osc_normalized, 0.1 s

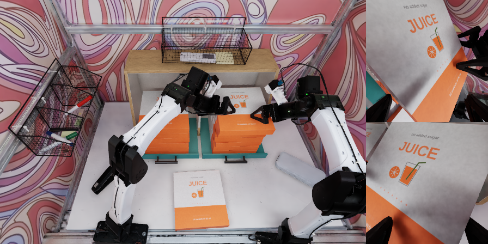R 401 -219 279, 46 55 -70, 52 -80 -30, 92. L 389 -61 298, 23 -77 -60, -46 -63 63, 93. Camera -140 57 870, 63 4 -78, 6 -100 0

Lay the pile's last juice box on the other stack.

[0.045, -0.001, -0.023, -0.001, -0.006, -0.001, -0.93, 0.041, 0.001, -0.021, -0.006, -0.006, 0.005, -0.93]
